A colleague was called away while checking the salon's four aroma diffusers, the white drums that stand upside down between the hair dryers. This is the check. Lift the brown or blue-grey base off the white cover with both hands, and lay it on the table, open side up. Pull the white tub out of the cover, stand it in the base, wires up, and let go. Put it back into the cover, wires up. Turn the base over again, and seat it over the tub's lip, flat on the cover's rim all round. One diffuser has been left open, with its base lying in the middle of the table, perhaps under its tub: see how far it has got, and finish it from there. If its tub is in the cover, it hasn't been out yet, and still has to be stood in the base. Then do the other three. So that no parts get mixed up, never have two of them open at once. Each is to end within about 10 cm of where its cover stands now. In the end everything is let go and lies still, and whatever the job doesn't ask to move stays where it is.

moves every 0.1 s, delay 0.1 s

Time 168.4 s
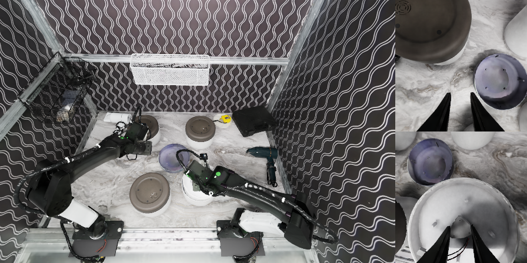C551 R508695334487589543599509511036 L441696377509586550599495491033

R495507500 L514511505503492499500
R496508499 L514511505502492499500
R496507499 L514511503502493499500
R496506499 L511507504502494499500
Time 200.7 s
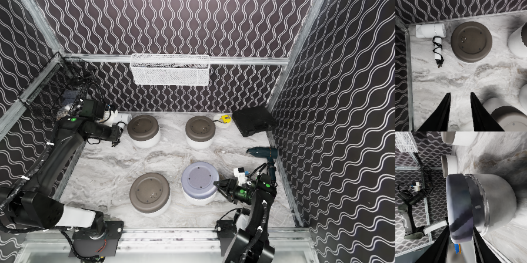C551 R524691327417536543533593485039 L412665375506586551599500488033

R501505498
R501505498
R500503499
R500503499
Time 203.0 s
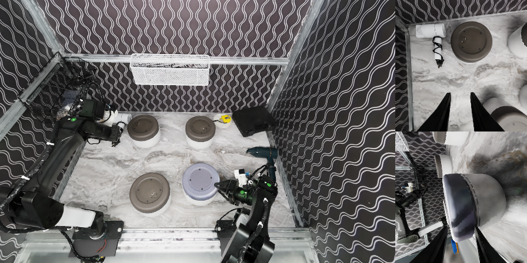C551 R526694326419542542538591481047 L412665375506586551599500488033

R499496501502501504500
R503497499501500502500
R506498498500500501500
R509498498500498501500
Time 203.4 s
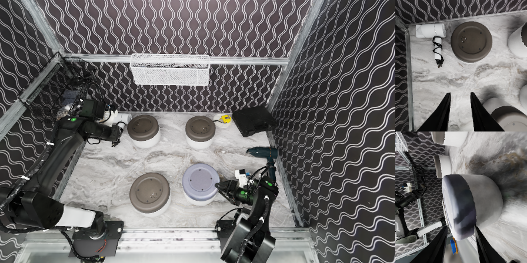C551 R527696326420543542539590481047 L412665375506586551599500488033

R508496498502496500500
R507494499504496500500
R504493499505497500500
R503493499504497501500
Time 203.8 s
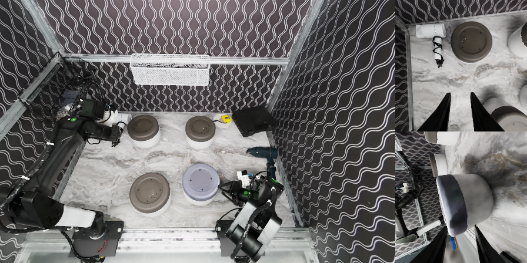C551 R530698325420546538541589479047 L412665375506586551599500488033

R504493500504496502500
R505492501503497503500
R503492501503498504500
R501491501503499504500
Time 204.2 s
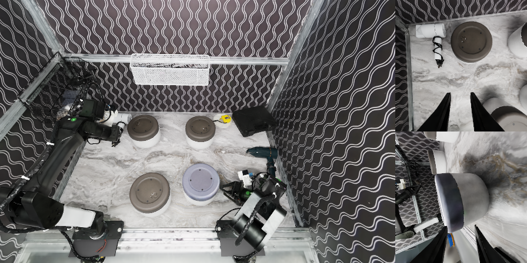C551 R532698324418547534543588482047 L412665375506586551599500488033

R499491501503500504500
R499490502502501504500
R498490503501502504500
R498490504501502505500
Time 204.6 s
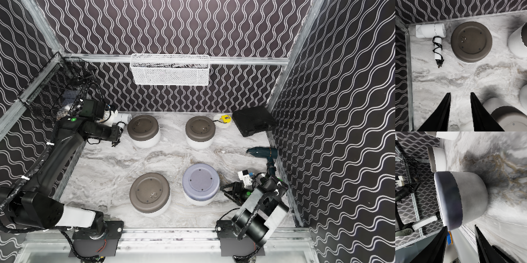C551 R533699324418547533544588485047 L412665375506586551599500488033

R498490504501503505500
R498490504501503505500
R498492504501503504500
R499494504501502503500
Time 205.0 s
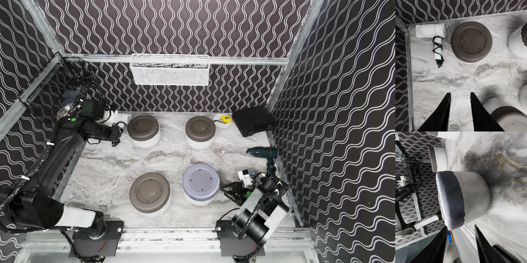C551 R532697324417545534542589484047 L412665375506586551599500488033

R500497503
R500499502
hold
hold
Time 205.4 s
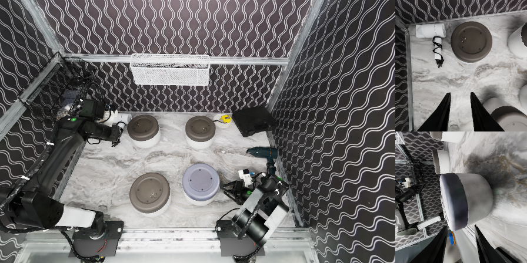C551 R532696325417543535540590484047 L412665375506586551599500488033

hold
hold
R503501505499498499508 L504500503500502499500
R505500510499495499508 L508500506501504498500
R511500524499493497505 L519501514503508496500
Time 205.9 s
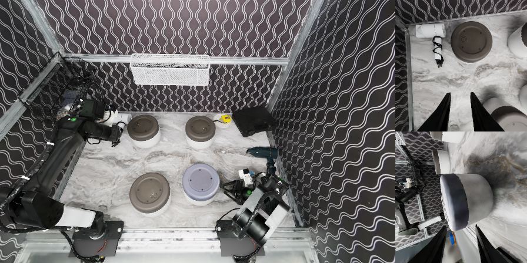C551 R532696325416543534540590484052 L412665375506586551599500488033

R516500536499493496500 L530500522505513494500
R519500551500496495500 L544501531508518492466
R521500560499499495500 L553501537510522491466
R519500570499503495500 L561500543513526489487
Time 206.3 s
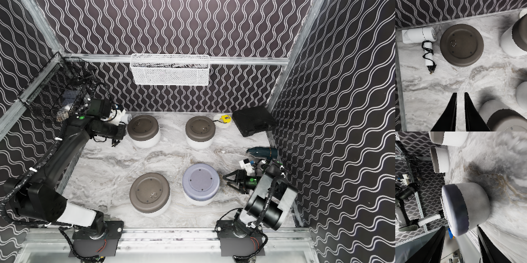C551 R538694339415546525544589486054 L422669382518584550597495475000

R517500576499505496500 L566499547516528488500
R512499581500507497500 L571500552518530486500
R508498584501508499500 L576499554520531485500
R502498585501508501500 L578500556522531485500
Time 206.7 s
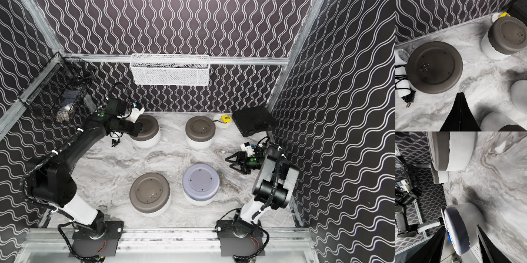C551 R541694359417550526547587484054 L438675394537578550587489453000

R497497585502508503500 L578501555523531485500
R492496580502507504500 L576501552523531485500
R489495576503506505500 L572502549523530485500
R485498568503505505500 L566503543522527486500
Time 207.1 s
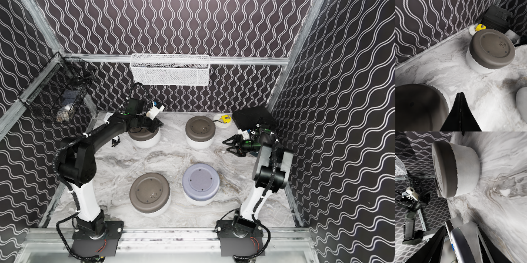C551 R539693383417548529544587481054 L460684410560566546569487429000

R483501561504505505500 L561506537521525487500
R483505547504504504500 L552509529518522488500
R486507537504503503500 L544511524516519490500
R491505528505502501500 L530508515513514492500
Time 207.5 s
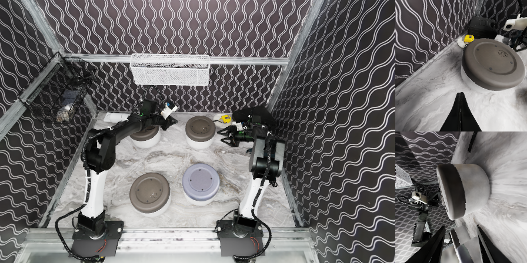C551 R533695398416545531540589478054 L476693422575553540551492415000

R494504521506502500500 L521505509511510494500
R497501516506501500500 L513497504508508495500
R498500513506501499500 L510493503507506496500
R499501509505501499500 L508492502505505497500
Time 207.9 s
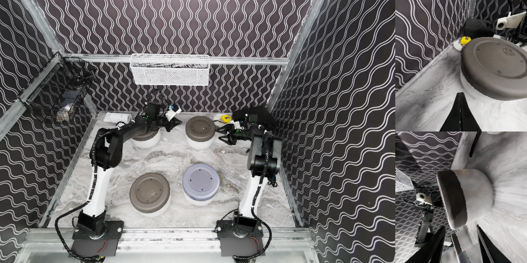C551 R532697402416544532538590478054 L481698424580548537545495411000

R499502508505500499500 L507493502505504497500
R499502507505500499500 L507494502504503497500
R498503506504500499500 L506496501503503498500
R498503505503500499500 L506497501502503498500
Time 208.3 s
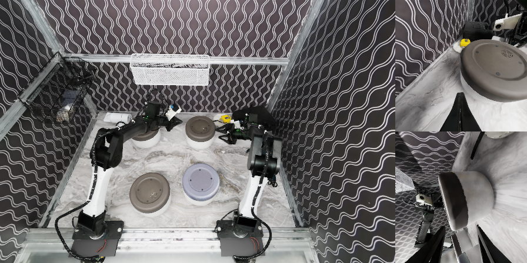C551 R532696404416543534538590479054 L481697425581546538544497410000

R499504503 L505498500502503499500
R500504501 L504498500
R501503500 L503498499
L502498500
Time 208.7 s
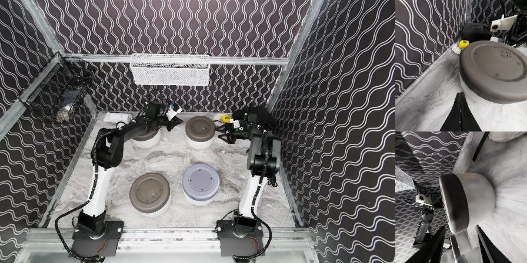C551 R531697405416542534538591482054 L482697425582544536542498409000

hold
hold
hold
L499502500
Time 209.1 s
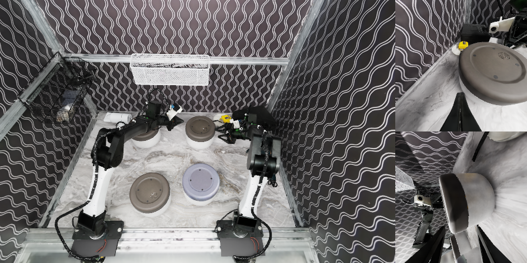C551 R531697405416542535538591482054 L483696425582544536541498409000

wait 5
R499500500500500500506 L500502499
R498500501501500499506 L502503498
R495500501 L505505497
R492500502 L508507496
R493499502 L506508496
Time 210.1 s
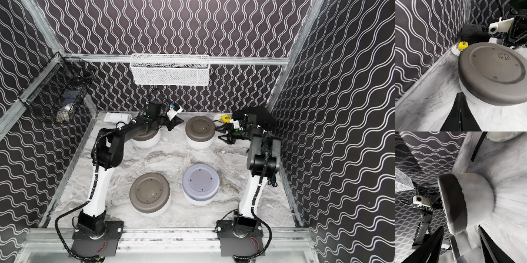C551 R531698404417543535539590481060 L484696425583543536540499409000

R493497504503500499500 L506510496
R494496504504500499500 L504511496
R493496504504500499500 L503512497498498501500
R492495504504500499500 L504511497497498500500
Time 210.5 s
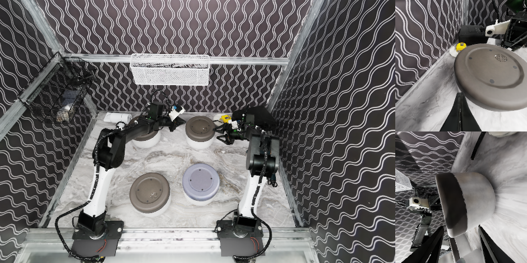C551 R529699405417544534539590481060 L486696424583543535539500408000

R491494505504500499500 L504510497497497500500
R493493505504500499500 L502509497497497500500
R495492505504500500500 L501509497497497501500
R497492504504500500500 L501507497497498501500
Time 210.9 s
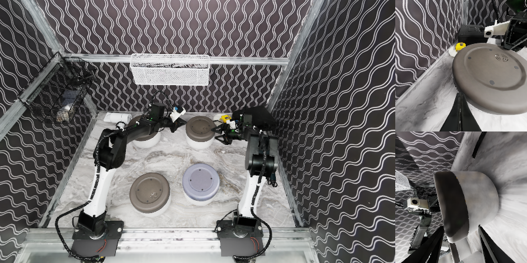C551 R527699405417544534540590481060 L488697423583543536540500408000

R498492503503500500500 L501506497497498501500
R498493502 L501506497497498500500
R498493502 L500506497497499500500
R498493502503500500500 L500506497
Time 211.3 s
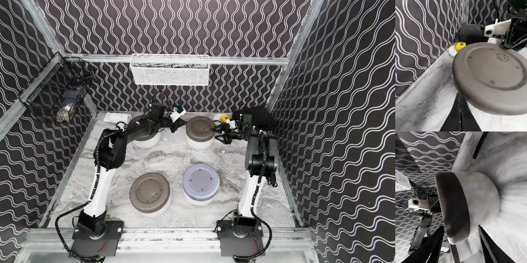C551 R526699406417544535540590481060 L488697423583543536540500408000

R499493502 L500505497
R499494501 L500504498
R500494501 L500502499
R500494500
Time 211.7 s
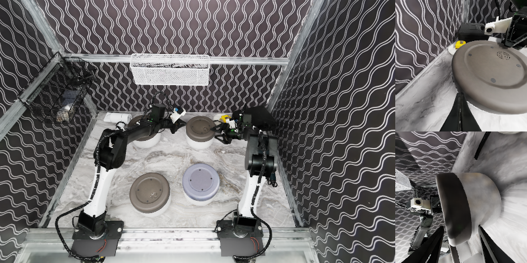C551 R526699406417543535539590482060 L488699423582544536541498409000

R500494500
R500495500
R500497500
hold
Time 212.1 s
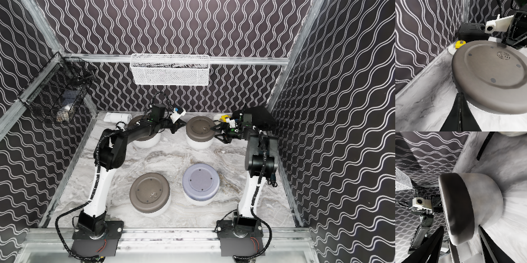C551 R526697406417543536540590484060 L488699423582544536541498409000

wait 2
R500500500 L501499499
R500499500 L502499499
L501499499
hold
R500499500500500499466
R500499500500500499466
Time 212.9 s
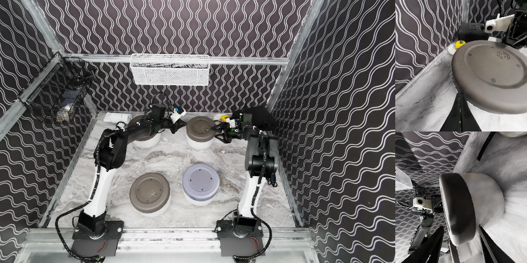C551 R526698406417543536540590483052 L488699423582544536541498409000

R499497500501499500482 L501499498
R499498500501499500486 L502499497
R499498500501499500486 L502499497
R499498501501499500486 L502499497
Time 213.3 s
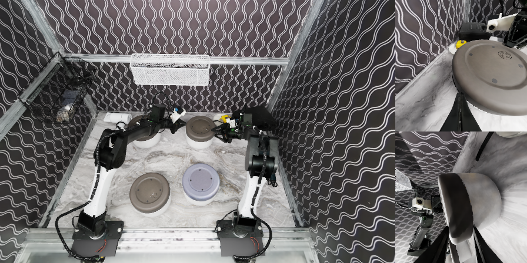C551 R526698406418544536540590483041 L487699423582544537542498409000

R499498501 L502497498
R499498501 L502497498
R499497501 L502497498
R499498501 L502497498
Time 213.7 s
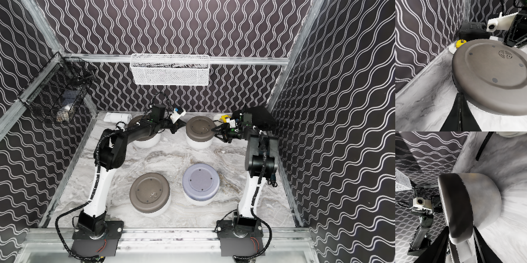C551 R526698406418544536540590483041 L487699423582544537542498409000

R499497501 L502496498
R499495501 L502494498
R499490501 L502489498502501499500
R499485501 L502484498503501499500
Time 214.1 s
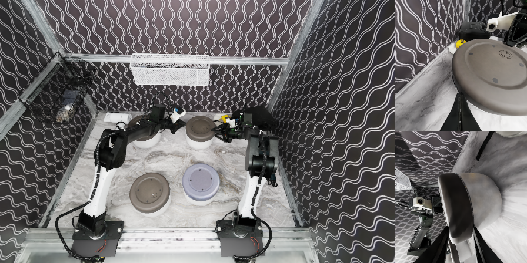C551 R526697406418544536541590483041 L487699423582544537542498409000

R499479501 L502477498504501498500
R499474501 L502470498505501498500
R499471501 L502464498506501497500
R498470501 L502458498507501497500
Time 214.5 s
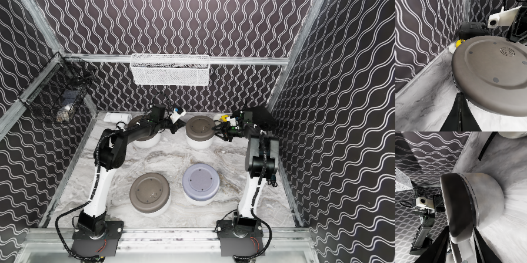C551 R527694406418545535541589482040 L487699423582544537542498409000

R498474501 L498459500507501497500
R498479501 L495464501506501497500
R498485501 L493470502505501498500
R498490501 L491475502504501498500
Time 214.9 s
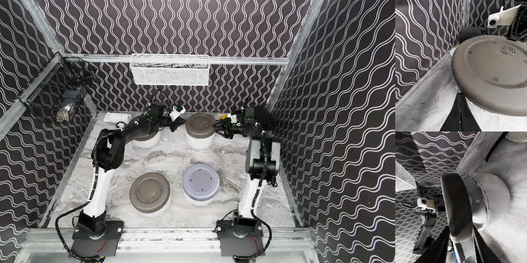C551 R527688406418545535542589482039 L487694423583542538541500409000

R498491502 L492476503504500498500
R499491502503500502490 L492475504505500498500
R499490502503500502490 L493476504505499499500
R499491502503500502490 L493476504505499499500
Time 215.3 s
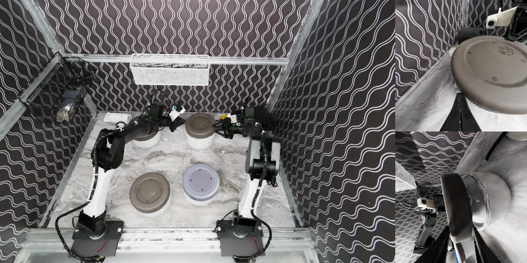C551 R526688406418545535542589482039 L487694422583542536541499409000

R499491502 L493476504505499499500
R499492502 L493476504505499499500
R499494502 L493479504505499499500
R499498501 L495486503504499500500
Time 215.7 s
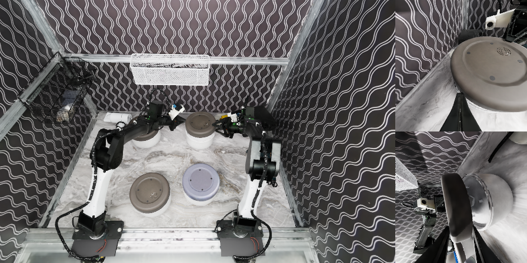C551 R526686406418544536541590484039 L487690422584540537540500409000

L497494503
R500502499 L498502503
R501503499 L498505503
R501503499 L498505503
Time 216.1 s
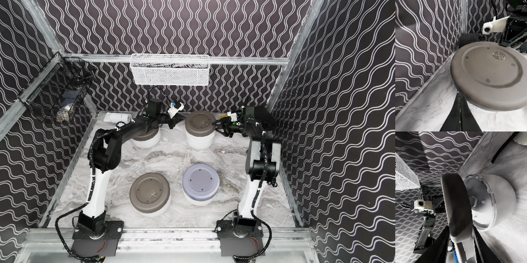C551 R526685407417543537540590485039 L486686422584538538540503408000

R501503499 L498505503
R500503499 L498505503
R500503499 L498505503
R501502499 L499505503
R501503499 L499504502
R501503499 L499504502
R501503499 L499504502
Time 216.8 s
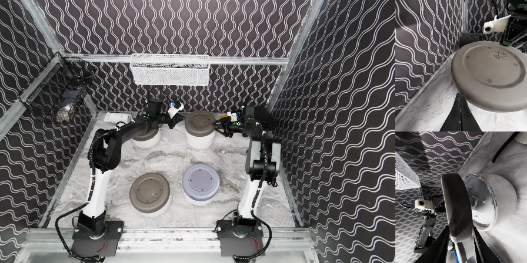C551 R526685407417542536540591485039 L486686423584539539540504409000

R501503499 L499504501
R501503499 L500504501
R501503499 L495501498496498500534
R500503499 L491498495493496500534
R499501499501499498490 L481492486486491500522
